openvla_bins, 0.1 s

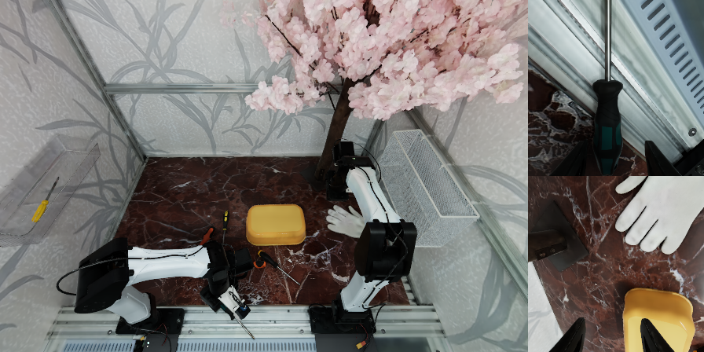R 250 61 873, -1 36 93, -6 93 -36, 49. L -136 410 758, -1 83 55, -64 42 -65, 52. Camera 888, 0 -64 -77

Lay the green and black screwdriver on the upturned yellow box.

128 128 128 128 128 128 135 128 129 130 128 128 128 139
